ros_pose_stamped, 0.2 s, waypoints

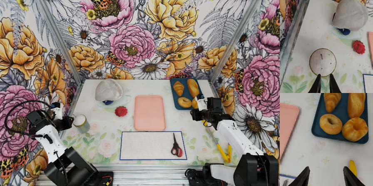R 339 -295 139, 66 11 -75, 17 -99 0, 59. L 266 450 183, 70 -14 -70, 10 -95 29, 16. Camera -131 53 886, 65 0 -76, 0 -100 -1
right_pose: {position: {x: 0.3392, y: -0.2949, z: 0.1395}, orientation: {x: -0.931, y: -0.078, z: -0.355, w: 0.030}}
right_gripper: {position: 0.0588}
left_pose: {position: {x: 0.2658, y: 0.4499, z: 0.1834}, orientation: {x: 0.915, y: 0.102, z: 0.371, w: 0.118}}
left_gripper: {position: 0.0155}

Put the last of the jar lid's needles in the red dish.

right_pose: {position: {x: 0.3394, y: -0.2951, z: 0.1399}, orientation: {x: -0.931, y: -0.079, z: -0.356, w: 0.028}}
right_gripper: {position: 0.0596}
left_pose: {position: {x: 0.2690, y: 0.4620, z: 0.1823}, orientation: {x: 0.908, y: 0.091, z: 0.391, w: 0.123}}
left_gripper: {position: 0.0161}
